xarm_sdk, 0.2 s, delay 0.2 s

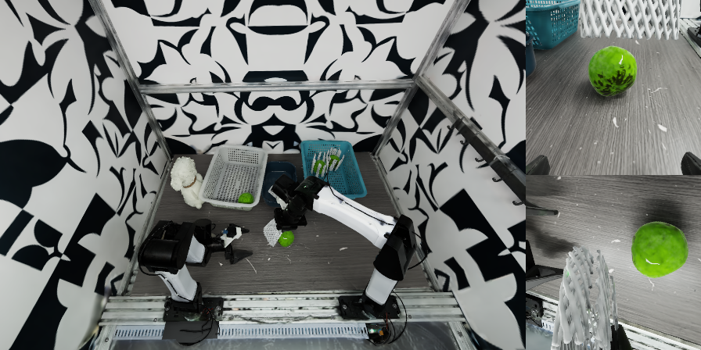R 222 -7 171, -4 26 -96, 15 -95 -27, 2. L 221 124 54, 16 -96 -21, -99 -17 1, 90. Camera -127 63 907, 63 0 -78, -1 -100 0
right.set_servo_cartesian([221.8, -7.0, 170.9, -164.5, -0.2, 9.0])
right.set_gripper_position(15)
left.set_servo_cartesian([220.9, 123.7, 54.5, 176.8, -77.7, -77.3])
left.set_gripper_position(834)

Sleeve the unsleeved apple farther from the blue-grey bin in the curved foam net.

right.set_servo_cartesian([219.6, 14.0, 157.2, -166.2, 0.7, 8.1])
right.set_gripper_position(0)
left.set_servo_cartesian([209.3, 127.0, 58.7, 176.3, -79.2, -78.9])
left.set_gripper_position(846)
